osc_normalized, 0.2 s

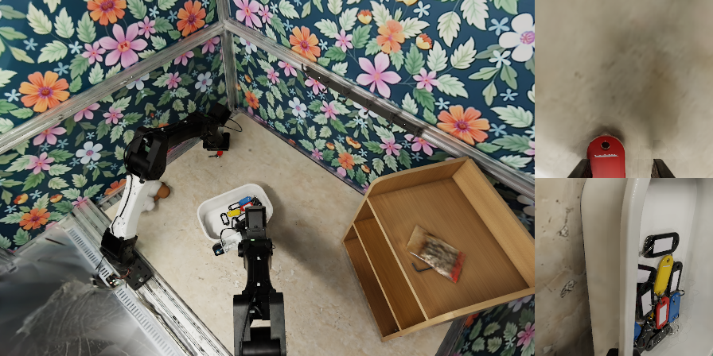R 325 81 65, 24 57 -78, 29 73 62, 9. L 531 423 22, 31 14 -94, 62 -78 8, 35. Camera 60 -259 1010, 41 37 -83, 67 -74 0

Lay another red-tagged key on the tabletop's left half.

[0.000, 0.000, 0.000, 0.000, 0.000, 0.000, 0.86, -0.011, -0.005, 0.294, 0.000, 0.003, 0.001, 0.25]
